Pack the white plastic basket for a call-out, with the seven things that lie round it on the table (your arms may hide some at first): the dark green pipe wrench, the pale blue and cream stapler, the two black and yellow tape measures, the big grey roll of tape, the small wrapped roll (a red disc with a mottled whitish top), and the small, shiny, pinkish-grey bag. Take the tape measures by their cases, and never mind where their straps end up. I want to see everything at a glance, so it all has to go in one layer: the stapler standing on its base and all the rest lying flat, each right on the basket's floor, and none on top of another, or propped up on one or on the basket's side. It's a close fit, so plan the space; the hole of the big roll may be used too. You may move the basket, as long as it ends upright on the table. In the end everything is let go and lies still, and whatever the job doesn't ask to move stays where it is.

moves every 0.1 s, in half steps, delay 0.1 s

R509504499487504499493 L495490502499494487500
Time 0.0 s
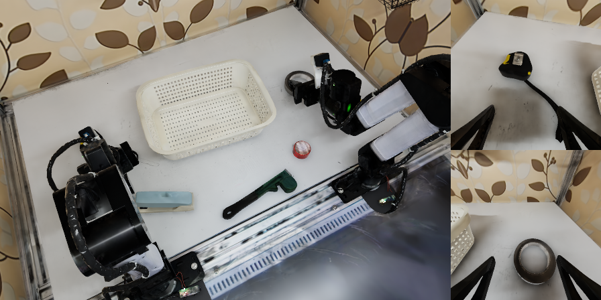C560 R560685419463529588592498539093 L417698355460562568584494555092

R517506501477510497493 L490480504496486474500
R532510501455522494480 L482458512493470449500
R546522504437532491484 L472440516494458432500
R562546496420542484477 L470444514486442414500
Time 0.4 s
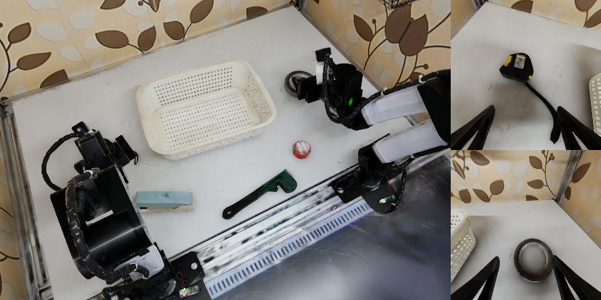C560 R561682420466535587593502536075 L415693358463568564578485561092

R574570483409548479485 L480468502476434401500
R574584474416546478483 L489502495466426395500
R569582475429544477491 L496524488459420392500
R553576481451532482495 L499532487453412396500
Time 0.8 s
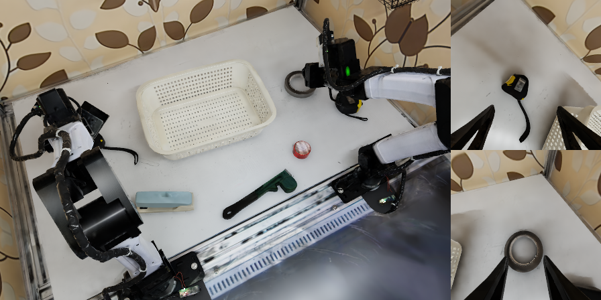C560 R567684423484564575599506516050 L406681366475582552546462581092

R539560495469522487500 L498528490450408401500
R526534500484514491500 L498526488447408413500
R517510505493510495500 L501524483445412423500
R510494506499506497500 L505534478445426436500
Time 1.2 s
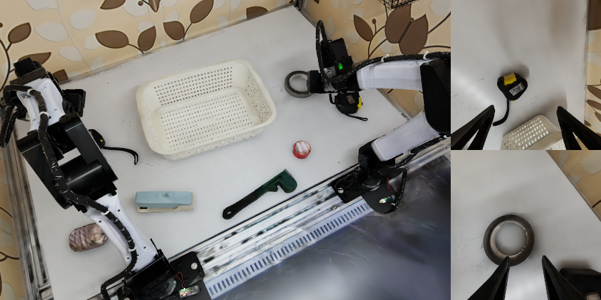C560 R571694421495577563600501507048 L400682373495595531494469595092

R510492508501506498500 L507540479447440445500
R510494506501506498500 L520550467457460458500
R508494506501506498500 L531554457466474468500
R507494505 L537538448473484476500
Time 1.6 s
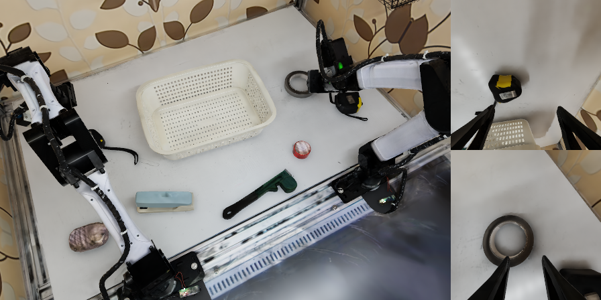C560 R572694422495577564600501506048 L396687378508598516466488593092

R506496502 L524520464483488484500
R504502500 L514508476488492488500
R503504497 L511504479491494490500
R503504499 L511504479490494492500
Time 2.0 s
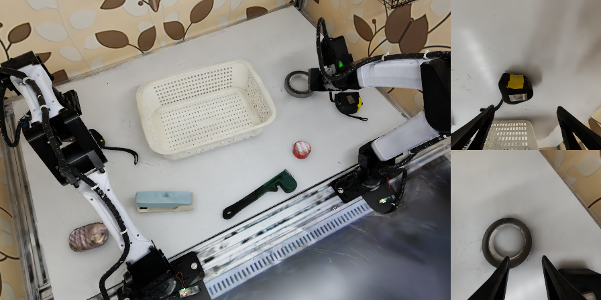C560 R572693422497577564600501504048 L398690375512599510462495592092

L510506480490494492500
L508506482492496492500
L506504485494498493500
L501504492
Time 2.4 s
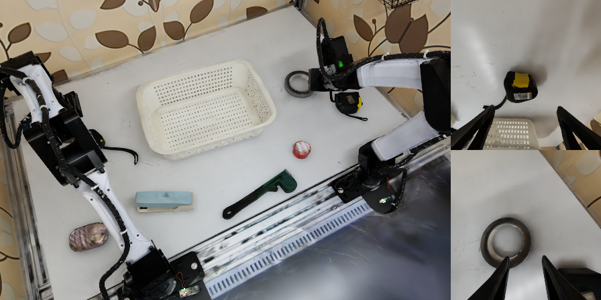C560 R573693422497577564600501504048 L400690373515599508460499592092

L500504496
L499504502
L501502503
hold
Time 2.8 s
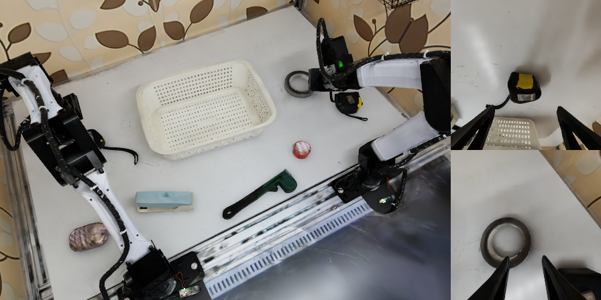C560 R573693422497577564600501504048 L400691372516598506459501591092

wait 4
R500516511
R501530524
R501546539
R495550548
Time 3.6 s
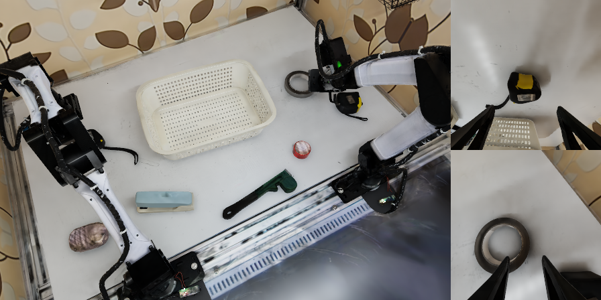C560 R574697424499578562600500502048 L400691372516598506459501591092

R491534546506494502490
R487518542507494503490
R491506527506494502495
R491500516504496502500
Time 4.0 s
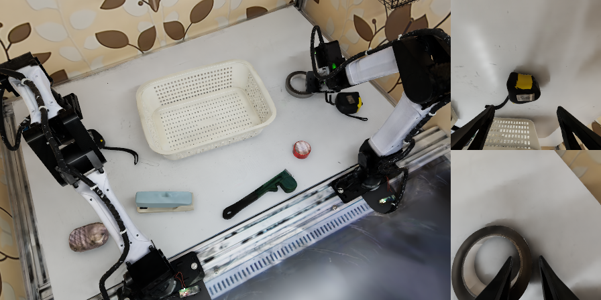C560 R574705430499578563600500502038 L400691372516598507459500591092

R492496508
R493494506
R493494506502496501490
R493494506502496501490
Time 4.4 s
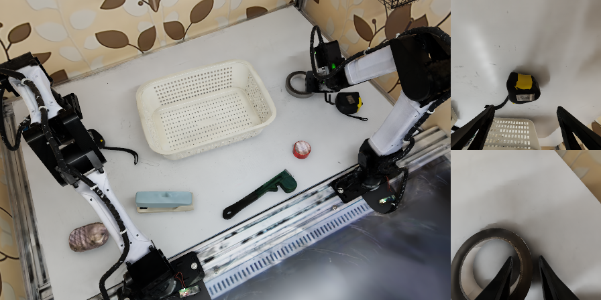C560 R574705430499578563600500502036 L400691372516598507459500591092

R493496506502496501471
R496498505502496501476
R497500501500498500487
R498500499500500500487
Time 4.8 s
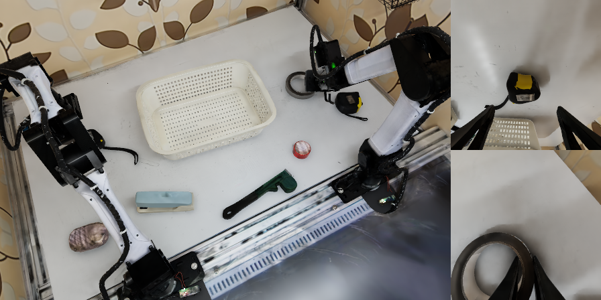C560 R573704431497577563600500504020 L400691372516598507459500591092

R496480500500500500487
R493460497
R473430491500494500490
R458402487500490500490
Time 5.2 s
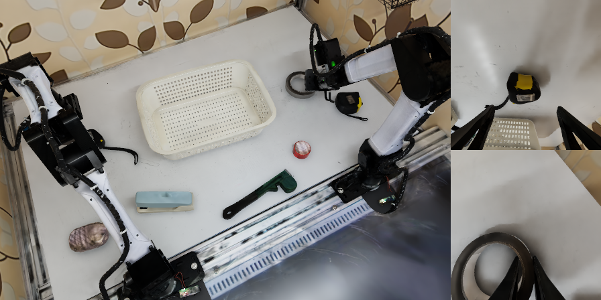C560 R573702431497578562600500504020 L400691372516598507459500591092

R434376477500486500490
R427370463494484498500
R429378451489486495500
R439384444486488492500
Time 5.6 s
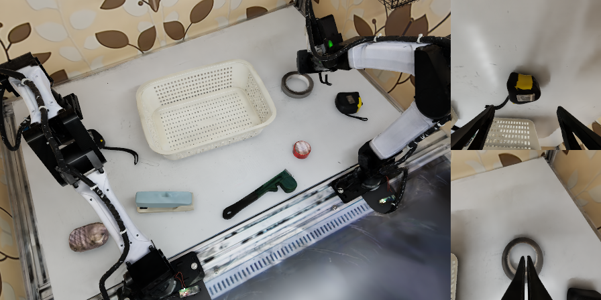C560 R559680431488574566599502516002 L400691372516598507459500591092

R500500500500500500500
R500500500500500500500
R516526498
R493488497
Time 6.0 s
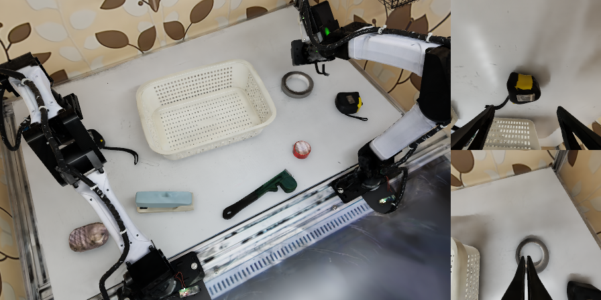C560 R554674430485575565598503519002 L400691372516598507459500591092

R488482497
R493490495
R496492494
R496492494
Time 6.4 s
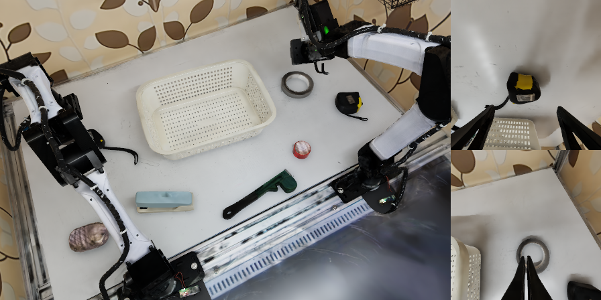C560 R554673431485575565598503520002 L400691372516598507459500591092

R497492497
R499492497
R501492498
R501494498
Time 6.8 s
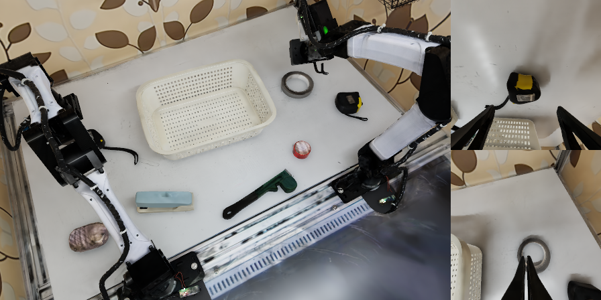C560 R553673430484575565598503520002 L400691372516598507459500591092

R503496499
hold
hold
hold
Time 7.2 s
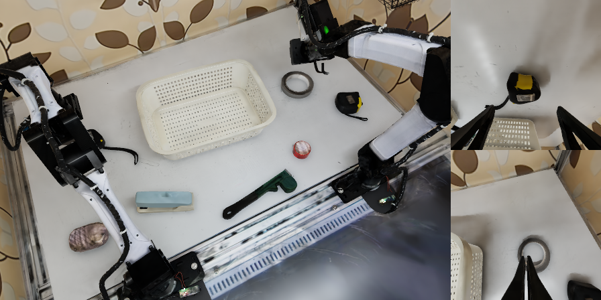C560 R553672430484574565598503521002 L400691372516598507459500591092

hold
R504512491495492496508
R506522481492482492508
R508542460484462487520
R511566442477446482515
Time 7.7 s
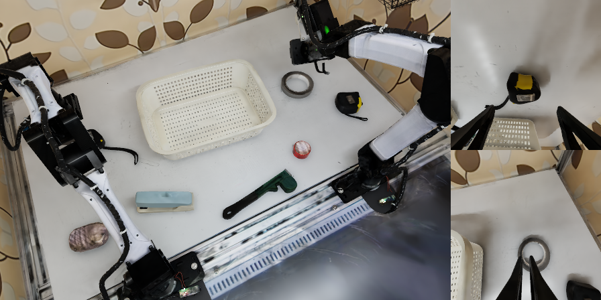C560 R553672429482575564597502525013 L400691372516598507459500591092

R516582431472436480523
R514588426471430481515
R503582436475434487515
R496576446482442492508
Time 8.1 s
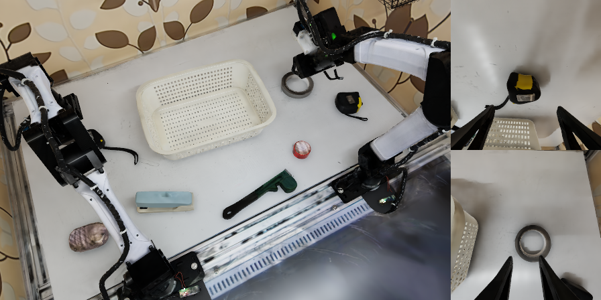C560 R556681422475583550587498549040 L400691372516598507459500591092

R490564468486458496505
R485560485490472498500
R487546495494484500500
R493536495496490500500
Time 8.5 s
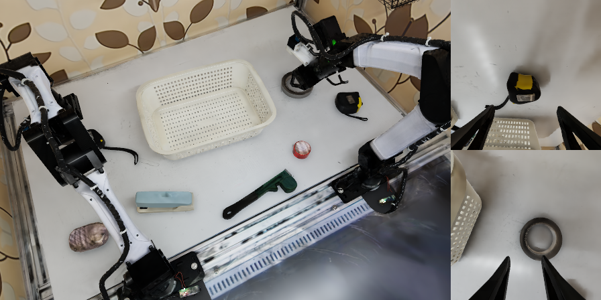C560 R555688418469586540577498564046 L400691372516598507459500591092

R497526492495494502500
R497522492495494502500
R499524491493494501500
R500524489494496500500
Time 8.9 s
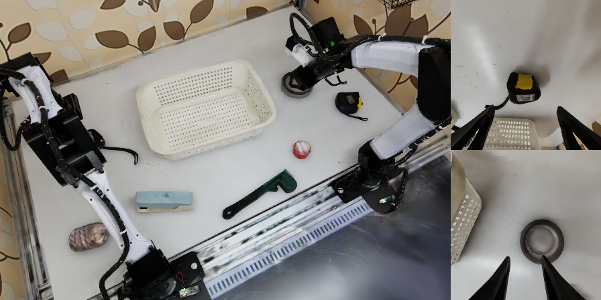C560 R554688418468586540576498565046 L400691372516598507459500591092

R502524490494496500500
R501516492
R501506498
hold
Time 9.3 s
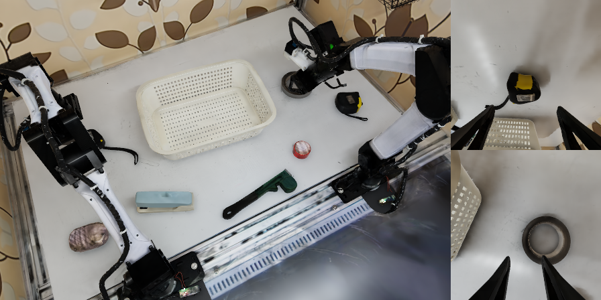C560 R554691417467587537574500567046 L400691372516598507459500591092

hold
hold
hold
R494518508
R490538518498502499500
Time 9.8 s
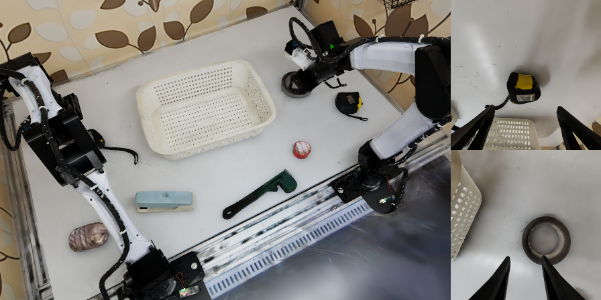C560 R554692417467587537574500567046 L400691372516598507459500591092

R483558525
R480566528
R478550526504502502492
R478534526506502502492
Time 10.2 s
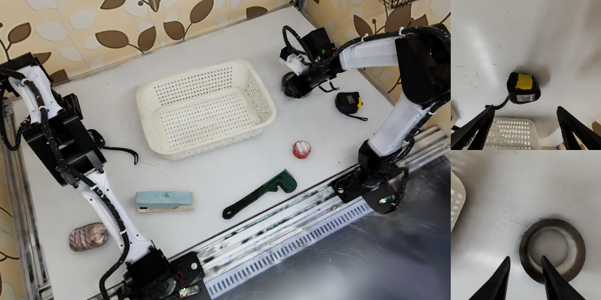C560 R552703420468589534574501567044 L400691372516598507459500591092

R485510520507504503495
R488500512506504502500
R492494508
R494496504
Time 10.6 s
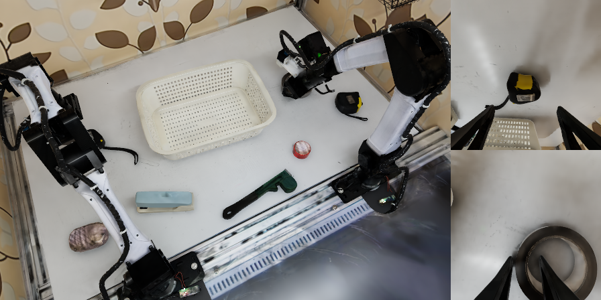C560 R551705422467587536574500567039 L400691372516598507459500591092

R496498500
R496498500
hold
hold
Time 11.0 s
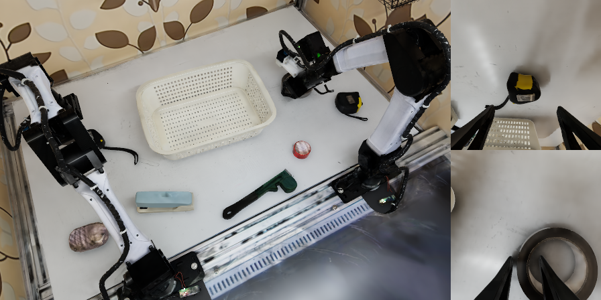C560 R551704422467587536575500567039 L400691372516598507459500591092

hold
hold
hold
hold
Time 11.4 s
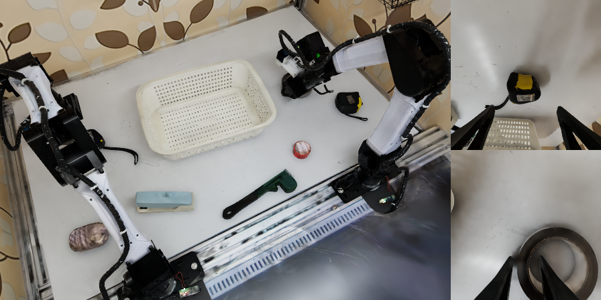C560 R551705422468587537575500566039 L400691372516598507459500591092

R499500502500498500467
R499500502500498500467
R499500502500498500484
R502504496498500499489
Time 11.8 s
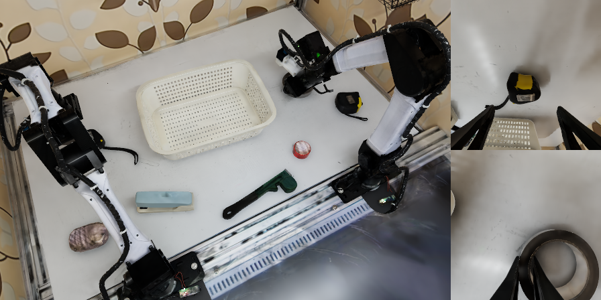C560 R550704423468587538575500566018 L400691372516598507459500591092

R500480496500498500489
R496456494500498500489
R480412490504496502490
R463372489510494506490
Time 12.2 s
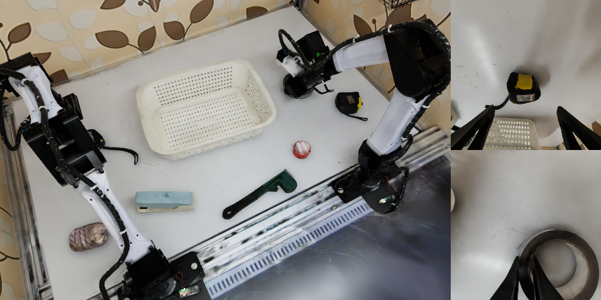C560 R550703422468588536575500566018 L400691372516598507459500591092

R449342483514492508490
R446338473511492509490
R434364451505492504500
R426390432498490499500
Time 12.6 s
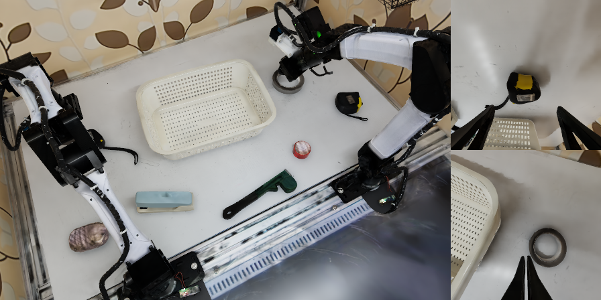C560 R540678421460582542570498571002 L400691372516598507459500591092

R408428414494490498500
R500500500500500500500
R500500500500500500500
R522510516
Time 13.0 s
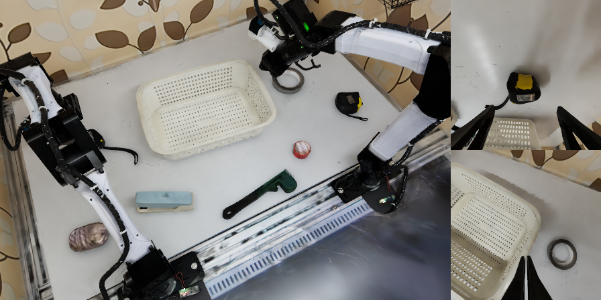C560 R528668413456581539565499576002 L400691372516598507459500591092

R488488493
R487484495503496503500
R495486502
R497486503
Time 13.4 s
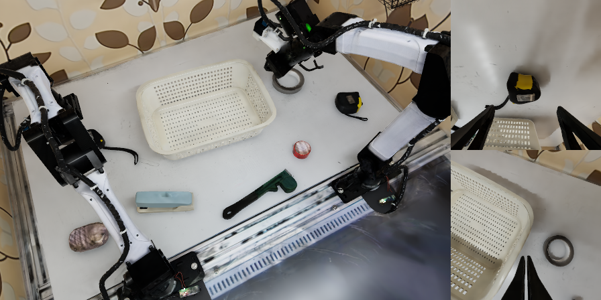C560 R529669413457582539565498576002 L400691372516598507459500591092

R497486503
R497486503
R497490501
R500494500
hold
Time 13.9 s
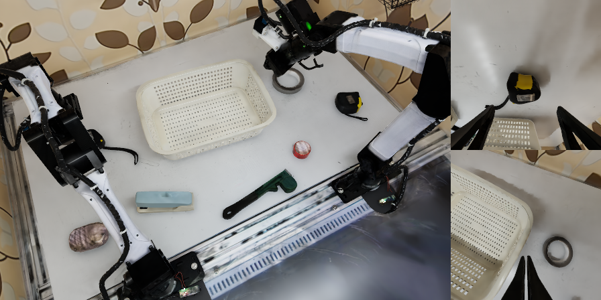C560 R529668414457581540565498576002 L400691372516598507459500591092

hold
R511502509497500497508
R521508517493502491508
R541520537488504482523
R558538553481508473519
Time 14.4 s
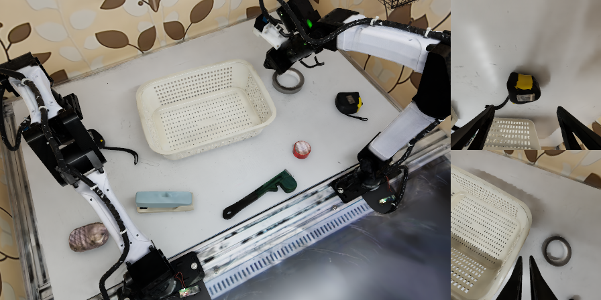C560 R530667415458581540566498575014 L400691372516598507459500591092

R568556555473508465524
R568564544468506463515
R557574524458502456513
R548584509445502449505
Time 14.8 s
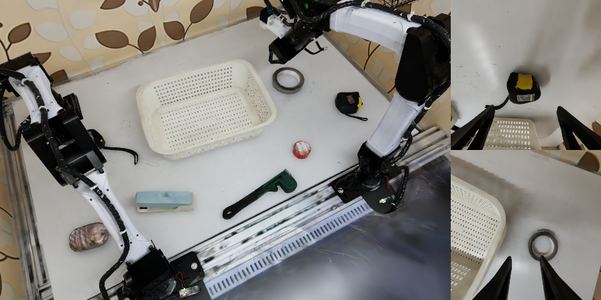C560 R538671426471590533570497571043 L400691372516598507459500591092

R536592491441500449500
R537598479439500449500
R540586467453500461500
R537572468468500472500
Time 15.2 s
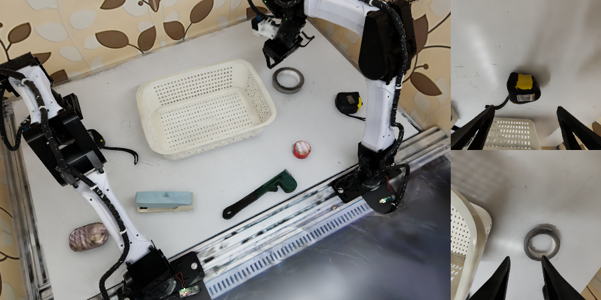C560 R538683430490599511570499571046 L400691372516598507459500591092

R534546471481500483500
R528532479488500488500
R526530480488500488500
R525526482489500489500
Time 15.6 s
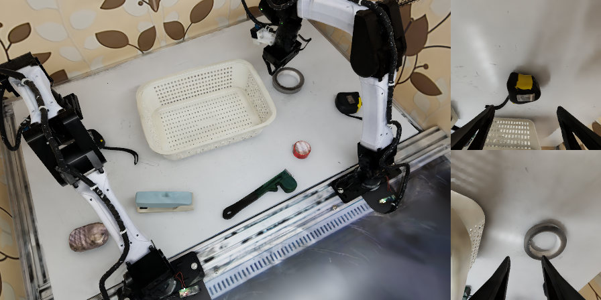C560 R540687428495600505570500571046 L400691372516598507459500591092

R524526484489500489500
R524526484489500489500
R521522485490500492500
R515518489492498492500
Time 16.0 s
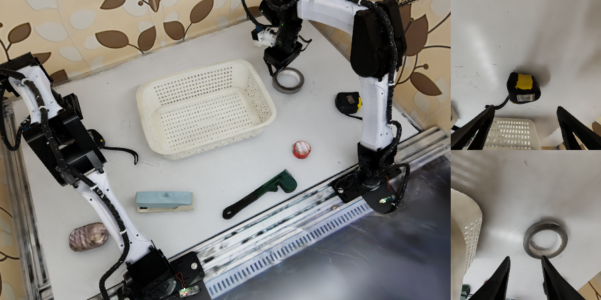C560 R541688427497600503571500571046 L400691372516598507459500591092

R508512492495498496500
R502506496
hold
hold
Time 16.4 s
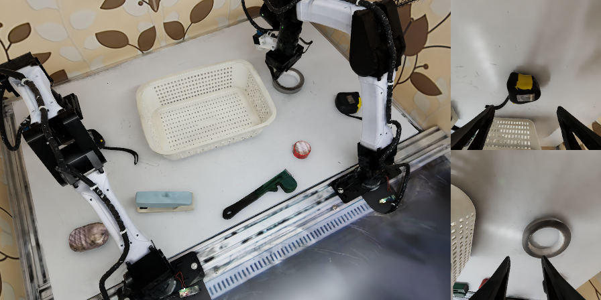C560 R543690426499600501570500571046 L400691372516598507459500591092

hold
R501520498498500499500
R504540495
R503564497
R498576504502502501500
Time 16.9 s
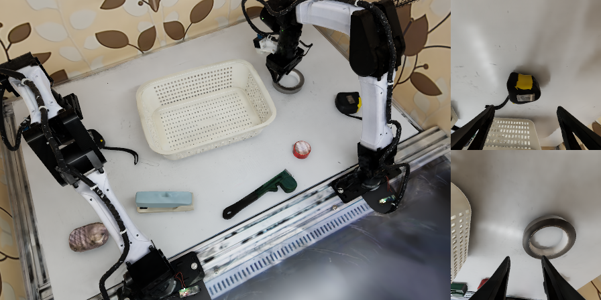C560 R544694424501600498570501571046 L400691372516598507459500591092

R492564514505502504491
R487546521507502505491
R486522522508502506495
R487506521508502506500
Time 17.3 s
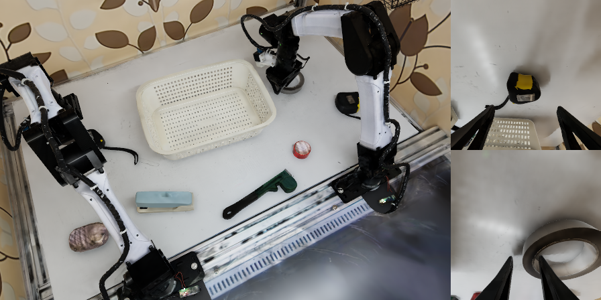C560 R545704423502600496570501571038 L400691372516598507459500591092

R491500516507502505500
R495500513505502504500
R495500511
R496500509
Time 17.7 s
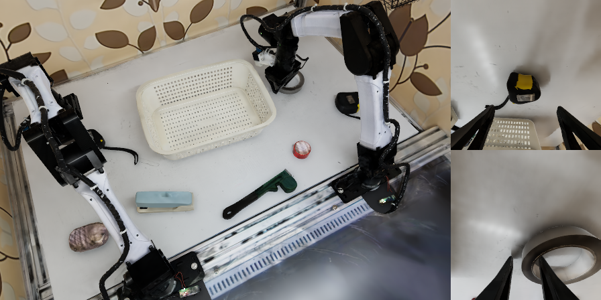C560 R544704425501600498570501571038 L400691372516598507459500591092

R495500507504502502490
R497500503502502501490
R497500501502502501472
R500500500500502500477
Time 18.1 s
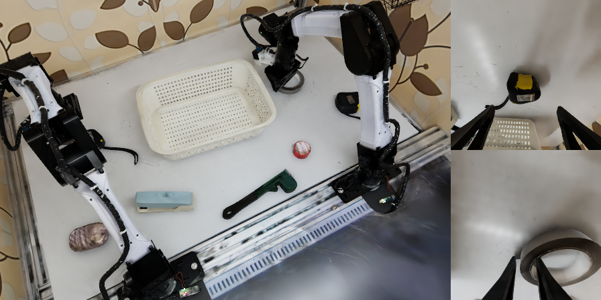C560 R544705426500600499570500571023 L400691372516598507459500591092

R498500499500500500489
R500500500500500500489
R500500500500500500489
hold
